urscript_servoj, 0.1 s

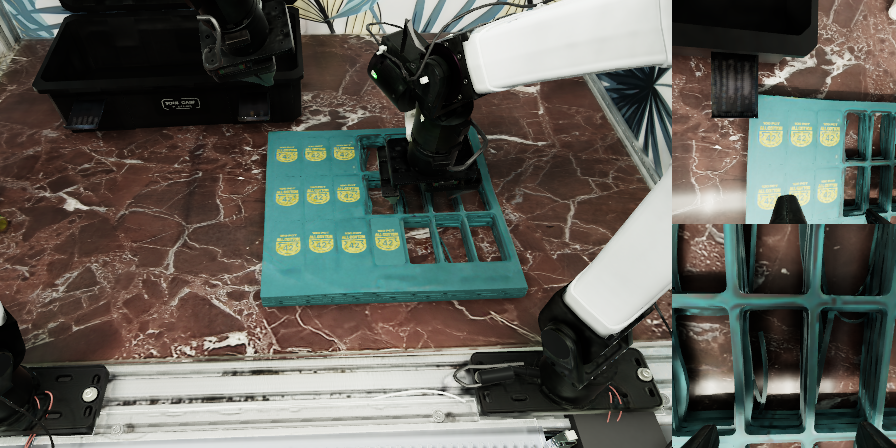R joints 32 87 50 -42 9 28, 255 -177 56, 22 -4 -97, 4 -100 5, 74. L joints -43 105 96 -55 -9 -46, 347 26 183, 41 -18 -90, 6 -97 22, 0. Camera -201 -38 563, 62 -3 -78, -4 -100 1
servoj([0.5589, 1.5196, 0.8774, -0.7348, 0.1653, 0.4910]) # right
rq_move(47) # right
servoj([-0.7464, 1.8285, 1.6701, -0.9556, -0.1595, -0.8109]) # left
rq_move(255) # left

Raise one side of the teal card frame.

servoj([0.5550, 1.4610, 0.8938, -0.6915, 0.1813, 0.4974]) # right
rq_move(46) # right
servoj([-0.7733, 1.8998, 1.6815, -1.0522, -0.1596, -0.8089]) # left
